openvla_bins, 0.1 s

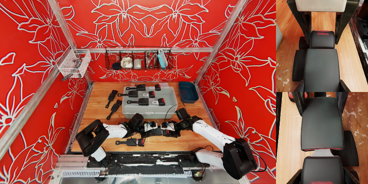R 210 293 816, -57 52 63, 1 -76 64, 53. L 112 288 809, 87 31 40, 2 76 -65, 48. Camera 887, 0 -65 -76

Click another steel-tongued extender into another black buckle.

128 128 128 128 128 128 30 128 128 128 128 128 128 11
